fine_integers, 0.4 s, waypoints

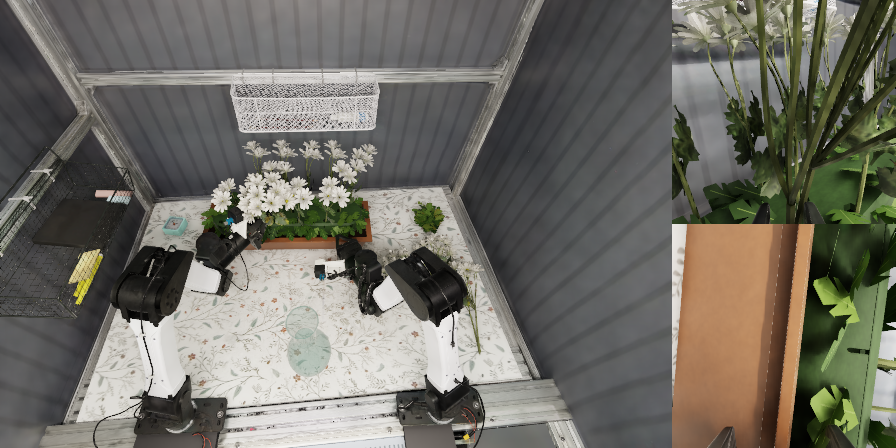R 440 -81 83, 90 39 -19, 16 11 98, 44. L 471 134 189, 74 -65 17, -65 -76 -8, 15. Camera -123 -39 880, 63 -3 -78, -3 -100 2
43958,-8143,8323,10675,16791,13553,4368,47072,13410,18901,16182,-6876,19859,1503

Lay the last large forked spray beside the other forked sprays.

43958,-8143,8323,10660,16793,13536,500,47072,13410,18901,16182,-6876,19859,288
